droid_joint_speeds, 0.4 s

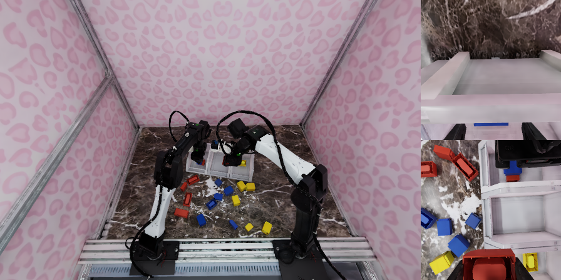R joints 36 111 108 -66 -14 -40, 341 -14 184, 12 41 -91, 97 -22 3, 46. L joints -22 139 128 -77 0 -101, 444 125 54, 2 0 -100, 98 -19 2, 55. Camera -116 58 889, 64 1 -77, -1 -100 -1

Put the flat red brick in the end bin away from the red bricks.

[-0.43, 0.28, -0.12, 0.20, 0.00, -0.42, 0.97, -0.09, -0.18, 0.35, -0.51, -0.01, 0.12, 0.39]
